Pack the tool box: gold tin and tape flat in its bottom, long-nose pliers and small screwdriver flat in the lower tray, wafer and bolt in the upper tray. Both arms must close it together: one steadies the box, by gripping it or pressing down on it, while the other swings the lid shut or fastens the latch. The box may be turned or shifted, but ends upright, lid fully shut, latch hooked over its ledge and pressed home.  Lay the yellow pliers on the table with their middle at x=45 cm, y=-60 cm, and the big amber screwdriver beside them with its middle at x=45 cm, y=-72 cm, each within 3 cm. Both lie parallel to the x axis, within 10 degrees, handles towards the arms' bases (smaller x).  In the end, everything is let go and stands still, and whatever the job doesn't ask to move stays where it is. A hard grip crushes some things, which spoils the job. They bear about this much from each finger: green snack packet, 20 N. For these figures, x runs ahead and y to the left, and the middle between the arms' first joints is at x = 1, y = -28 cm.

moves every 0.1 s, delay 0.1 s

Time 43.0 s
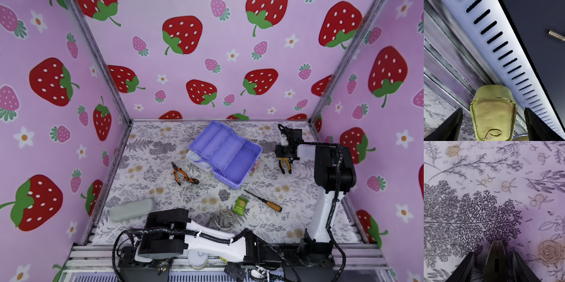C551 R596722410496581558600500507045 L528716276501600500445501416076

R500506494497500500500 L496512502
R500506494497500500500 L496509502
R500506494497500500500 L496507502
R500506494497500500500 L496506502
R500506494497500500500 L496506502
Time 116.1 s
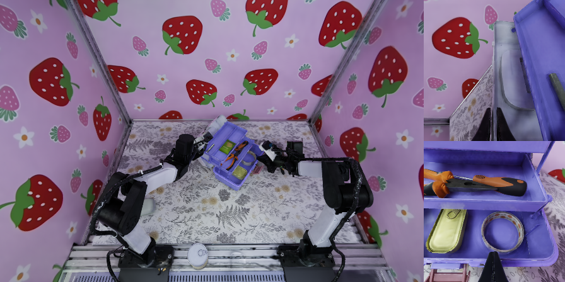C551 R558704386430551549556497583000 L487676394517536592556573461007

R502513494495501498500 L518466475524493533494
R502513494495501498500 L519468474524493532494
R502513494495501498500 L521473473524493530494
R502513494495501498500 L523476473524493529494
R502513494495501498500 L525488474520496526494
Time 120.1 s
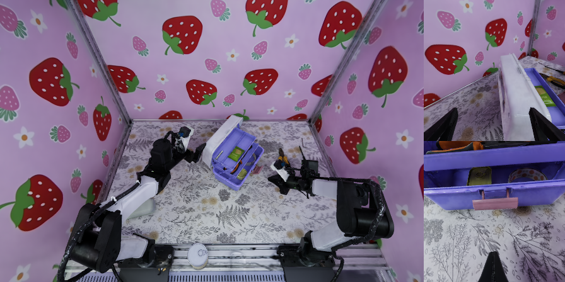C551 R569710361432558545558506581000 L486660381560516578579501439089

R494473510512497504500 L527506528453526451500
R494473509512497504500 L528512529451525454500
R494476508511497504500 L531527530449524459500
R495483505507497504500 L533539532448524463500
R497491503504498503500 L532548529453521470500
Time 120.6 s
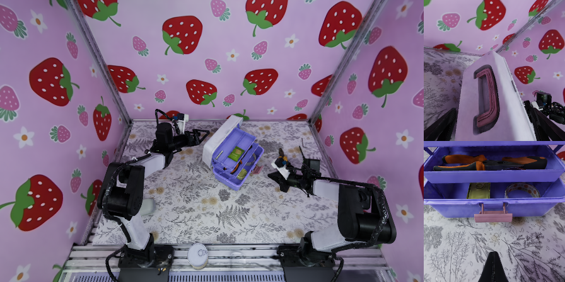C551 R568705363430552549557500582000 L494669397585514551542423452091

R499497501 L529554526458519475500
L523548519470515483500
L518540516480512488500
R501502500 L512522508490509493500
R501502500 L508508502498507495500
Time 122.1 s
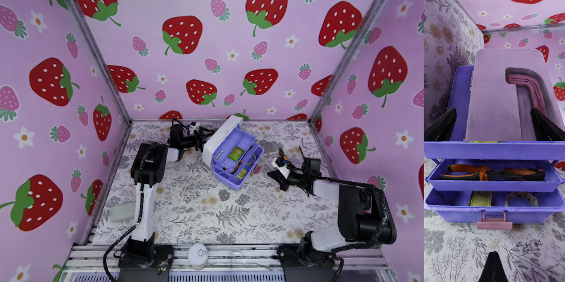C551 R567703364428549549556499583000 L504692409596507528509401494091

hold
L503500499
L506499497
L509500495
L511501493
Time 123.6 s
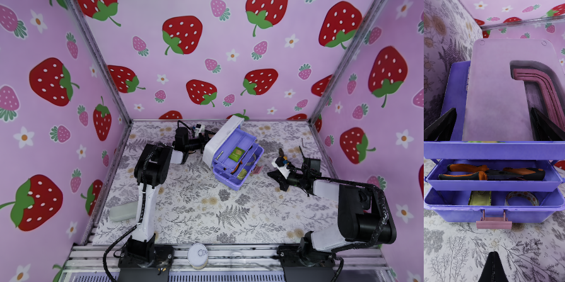C551 R567703364428549549556499583000 L510693405596507526510401491091

L499502499497498500488
L499502499497498500488
L499501499497498500488
L499503498496498501488
L499504498496499501490
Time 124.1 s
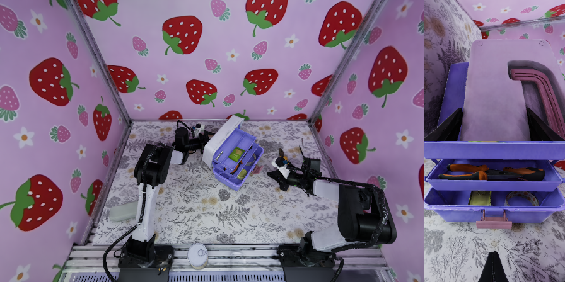C551 R567703364428549549556499583000 L510692405596506527509401490076

L499504499496499501494
L500504499496500501494
L500504499496500501494
L500504499496500501504
L500504499497500501500
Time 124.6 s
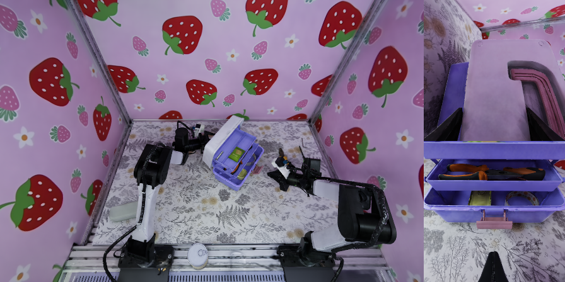C551 R567703364428549549556500583000 L510692405596506528509401490076

L499504499496500501500
L499504499496500500500
L499504500496500500500
L499504500496500500500
L499504500496500500500
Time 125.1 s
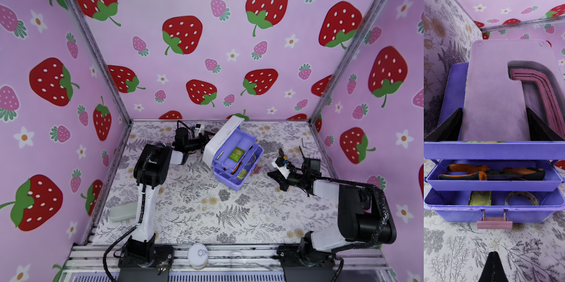C551 R567703364428549549556500583000 L510692405596507528510401489076

L499504500496500500500
L499503500497500500500
L500503500
L500502500
L500502500
L500502500
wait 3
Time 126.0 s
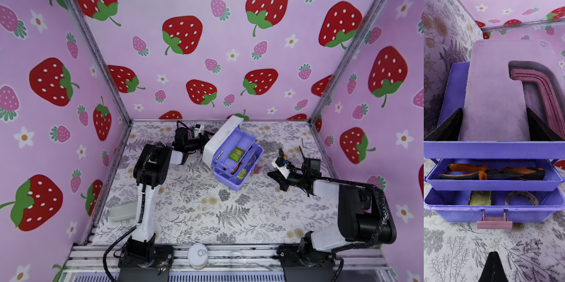C551 R567703364428549549556500583000 L510692405596507528510401492075

hold
hold
L504504496507500513500
L506508493513499525500
L510505490519499534500
L512504489522499537500
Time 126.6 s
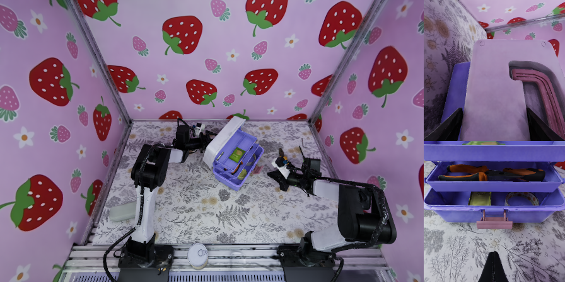C551 R567703364428549549556500583000 L511691404594516529521403486075

L513504490524498538500
L512504491525498539500
L512505492526498539500
L512506494526498539500
L511508494526497539500
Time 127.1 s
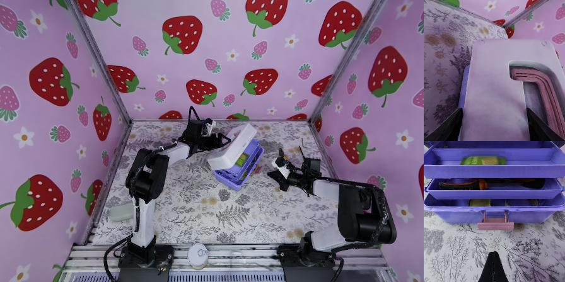C551 R567703364428549549556500583000 L519688398581545538558428462075

L511509495527497539500
L510509496525497536500
L509509497524498533500
L507509498520499527500
L505508499517499523500
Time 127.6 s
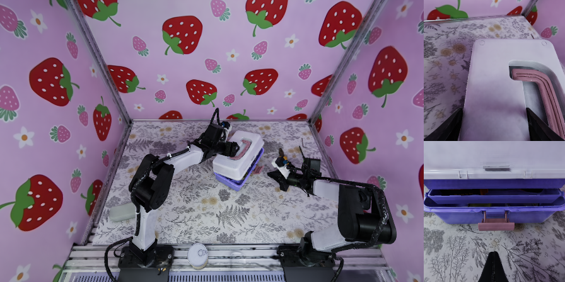C551 R567703364428549549556500583000 L527690393558562553580470448075

L504507500514500519500
L504507501513500517500
L504509499511501516500
L505511498510501516500
L504514497507502514500
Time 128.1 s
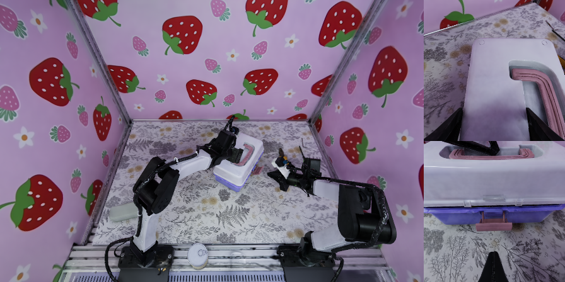C551 R567703364428549549556500583000 L529692390544565561584493447075

L504517496504503513500
L503515498503503510500
L503515499502504508500
L503515499502504508500
L503514500502504508500
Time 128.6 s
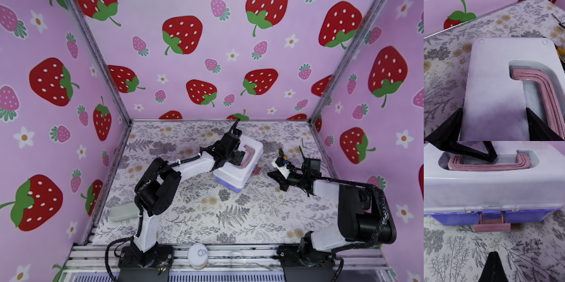C551 R567703364428549549556500583000 L530693388540567563585499447075

L503514500502504508500
L503514500503505507500
L503514500503505507500
L503514500503505507500
R492503507500498500500 L503514500503505507500
R485507514501496499500 L503514500503505507500
R482504516501497499500 L503514500503505507500
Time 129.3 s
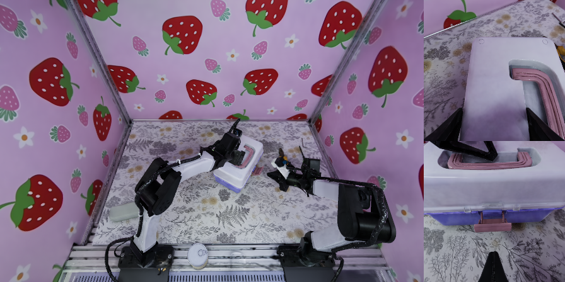C551 R566705364427550547555501584000 L530693388539567563585499447075

R485497517502499499500 L503514500503505507500
R490488516504501500500 L503514500503505507500
R492486515504502500500 L503514500503505507500
R492486514503502500500 L503514500503505507500
R492486513504501500500 L503514500503505507500
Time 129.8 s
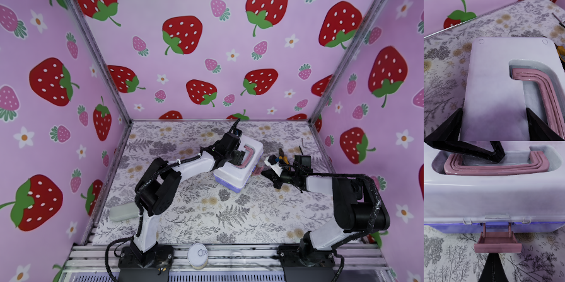C551 R560706366426551544552503585000 L530693388539567563585499447075

R492486515505501500500 L503514500503505507500
R492488515505501500500 L503514500503505507500
R491490515505501500500 L503514500503505507500
R490491516505501500500 L503514500503505507500
R491495516505501500500 L503514500503505507500
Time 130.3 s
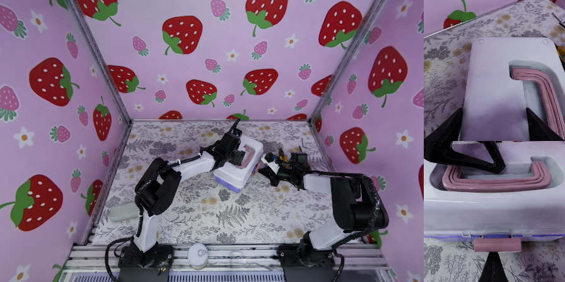C551 R557704369426551544552502585000 L530693388539567563585499447075

R492498515505501500500 L503514500503505507500
R493501514505501500500 L503514500503505507500
R493502513505501500500 L503514500503505507500
R493499511505501500500 L503514500503505507500
R493496510505500500500 L503514500503505507500
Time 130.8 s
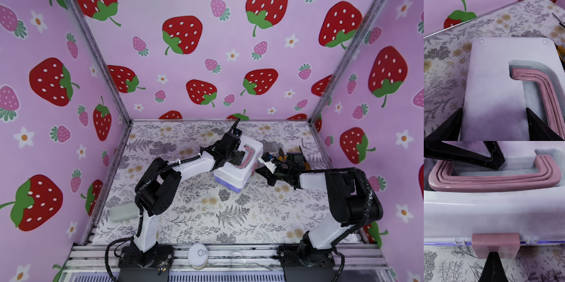C551 R555707370427552543553503585000 L530693388539567563585499448075

R495493507505499501500 L503514500503505507500
R496492506505499501500 L503514500503505507500
R501490503506499501500 L503514500503505507500
R507489500506499501500 L503514500503505507500
R508492500506499501500 L503514500503505507500
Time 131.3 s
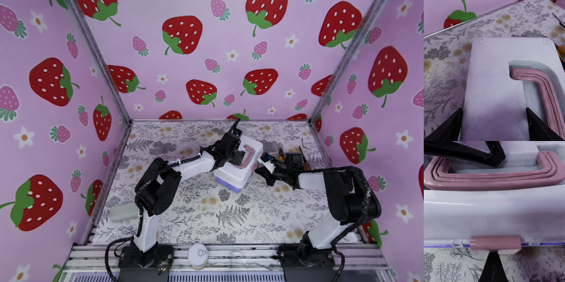C551 R554708371427553543553503585000 L530693388539567563585499448075

R507496500506499501500 L503514500503505507500
R501497501506499501500 L503514500503505507500
R496497503506499501500 L503514500503505507500
R493497506505499501500 L503514500503505507500
R491499507504499501500 L503514500503505507500
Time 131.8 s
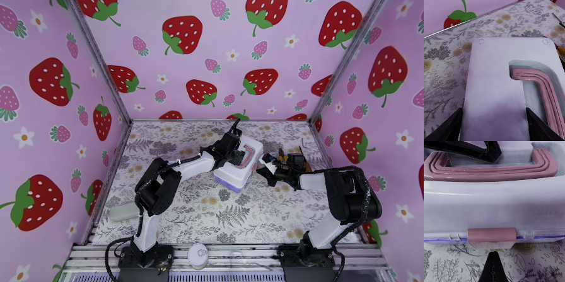C551 R556709371427551546554501584000 L530693388539567563585499448075

R490500507 L503514500503505507500
R490498508503500501500 L503514500503505507500
R492495510503500501500 L503514500503505507500
R492493511504500501500 L503514500503505507500
R493492510505500501500 L503514500503505507500
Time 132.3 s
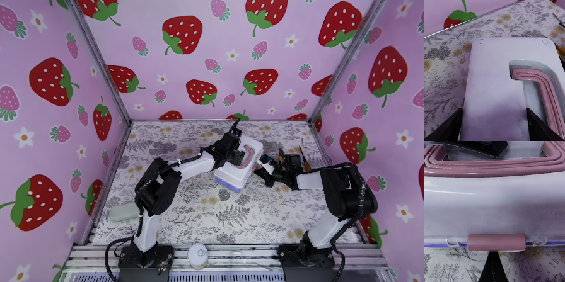C551 R554711371427552544553503585000 L530693388539567563585499448075

R493490510506499501500 L503514500503505507500
R493489510506499501500 L503514500503505507500
R494489510506499501500 L503514500503505507500
R498490506506498501500 L503514500503505507500
R502492501506497501500 L503514500503505507500
R510491495506497501500 L503514500503505507500
R517491490505497501500 L503514500503505507500
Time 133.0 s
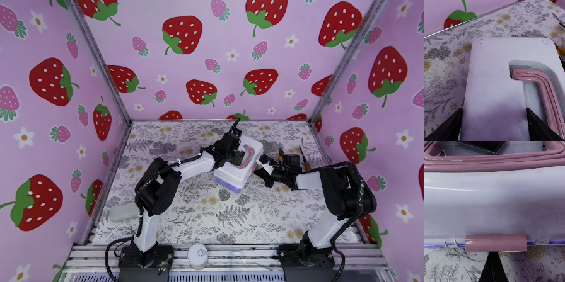C551 R554712371427553544553503585000 L530693388539567563585499448075

R520487488504498501500 L503514500503505507500
R520484487503499501500 L503514500503505507500
R512486488502498501500 L503514500503505507500
R505493488 L503514500503505507500
R501499489 L503514500503505507500
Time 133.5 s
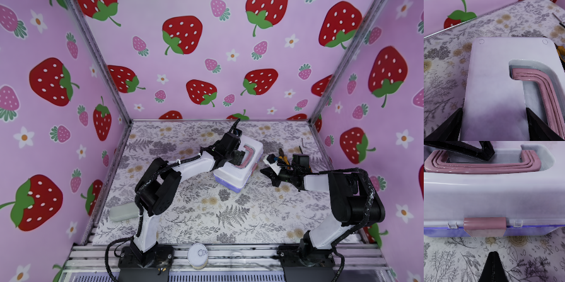C551 R561707370427550547554499584000 L530693388539567563585499448075

R500500490 L503514500503505507500
R500499491 L503514500503505507500
R500499492 L503514500503505507500
R500498494 L503514500503505507500
R500497497 L503514500503505507500
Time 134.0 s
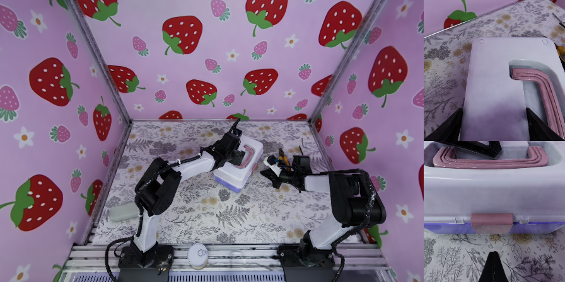C551 R560708368426551545552500585000 L530693388539567563585499448075

R500498499 L503514500503505507500
L503514500503505507500
L503514500503505507500
L503514500503505507500
L503514500503505507500
R499494485498501500514 L502506500501502503517
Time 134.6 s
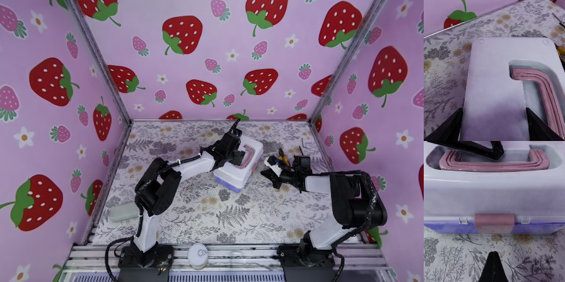C551 R560707367426550545552500586000 L530693388539567563585499448075

R497488470496501500510 L501498500500500500517
R496481461496501500517 L501498500500500500512
R495479461496501500509 L503498500
R495480464497501500515 L503498500502503501500
R494480465498501499511 L504498500502504501500
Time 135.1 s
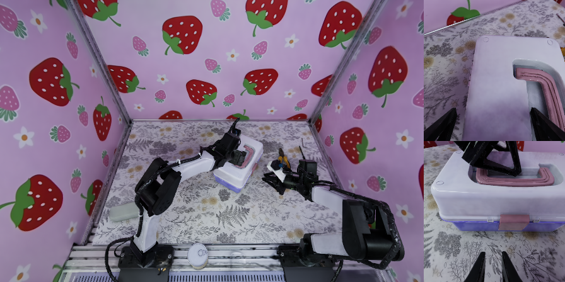C551 R560698356426548546552498585022 L529693388537568563587498451091

R496489477497501499506 L502486497501505502500
R498500488495502499500 L499475493500505503500
R501511496492502499500 L485461485501505503500
R501512499493502499500 L473447480504506500500
R501509500495502498500 L458440478507506497500
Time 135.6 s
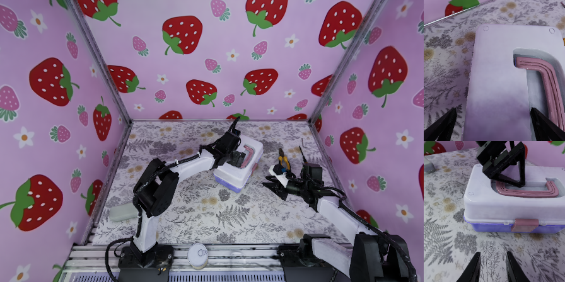C551 R559692349425547546551497586030 L525693383534575557587499450091

R501507502496502498500 L451432482511505494500
R501505502497502499500 L451435491513503493500
R501503502 L457438498515502492500
R500500502 L480450505515503492500
R500498502 L496461510514504492500
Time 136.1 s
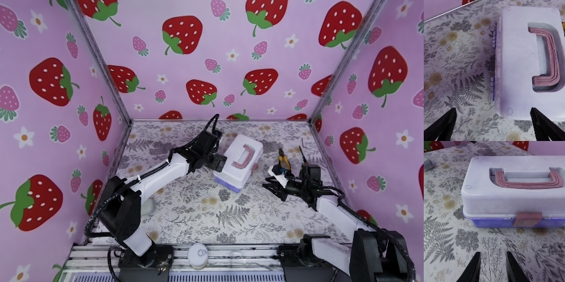C551 R559695349426550545552501585030 L504680371532577555587499450091

R500498502 L507467515514504493500
R500498502 L509469516514504493500
R500498502 L510467517514504492500
R500497502 L510466517515504492500
R500497501 L510466517514503492500
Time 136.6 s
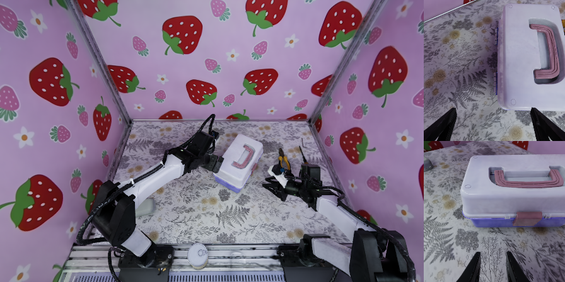C551 R559695349426550545553501585030 L502680370533577555586500449091

R500497501 L509468517513502492500
R500498501 L508473515511501493500
R500498501 L508479513509500494500
R500498501 L508484510507500495500
R500498501 L506487508505499496500
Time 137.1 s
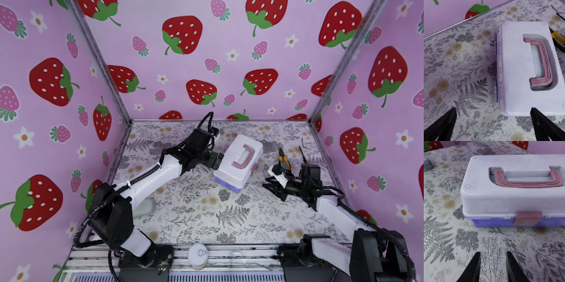C551 R559695349426550545553501585030 L503674372537571560585500447091

R500498501 L504491505504499497500
R500498501 L502494503
R500498501 L501496502
R500498501
R500498501
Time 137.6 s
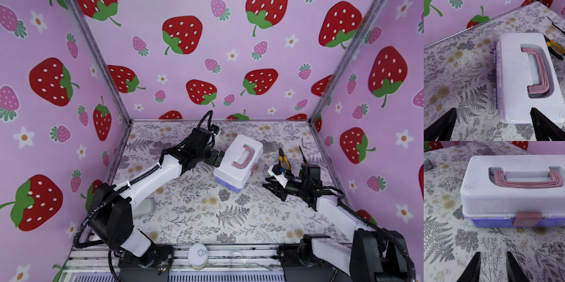C551 R559695349426550545553501585030 L504672374540567563585500447091

R499498501
hold
hold
hold
hold
hold
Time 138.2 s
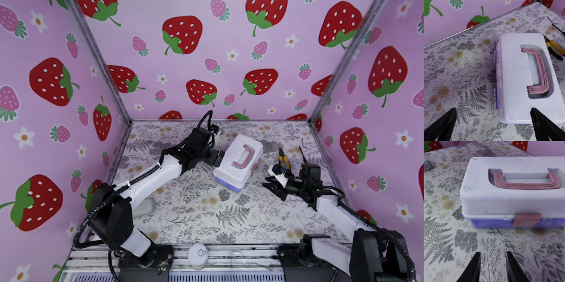C551 R559695349426550546553500585030 L504672374540567563585500447091

hold
hold
hold
hold
hold
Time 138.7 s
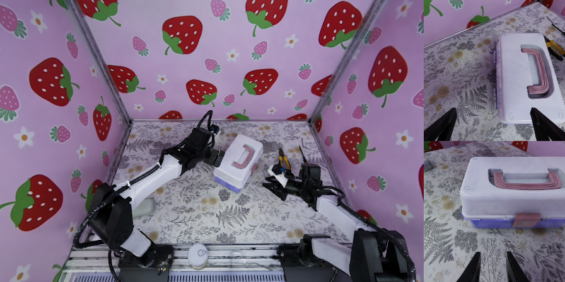C551 R559695349426550546553500585030 L504672374540567563585500447091

hold
hold
hold
hold
hold
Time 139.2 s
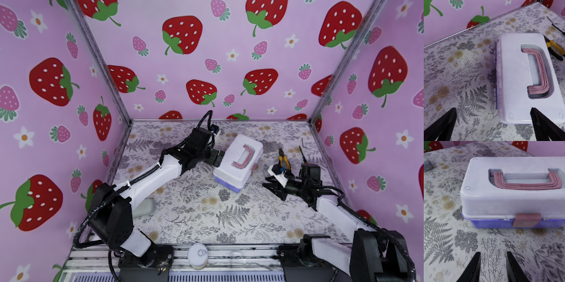C551 R559694349426550546553500585030 L504672374540567563585500447091

done
